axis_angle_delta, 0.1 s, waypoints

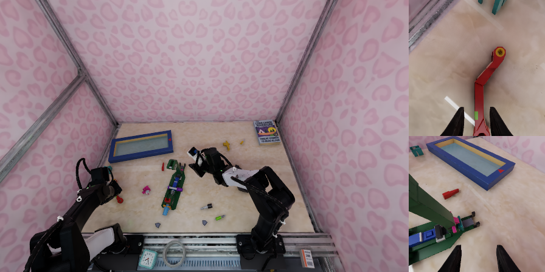R 355 -7 105, 51 69 -51, 82 -57 5, 41. L 220 401 49, 34 29 -89, 67 -74 2, 31. Camera -114 -80 884, 64 1 -77, 0 -100 -2

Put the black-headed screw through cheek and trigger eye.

right position: 0.0 0.1 0.0; rotation: -0.40 0.56 -0.72 0.4; gripper: 4.2
left position: 0.3 0.2 -0.6; rotation: -0.85 -0.51 -0.13 3.3; gripper: 3.1
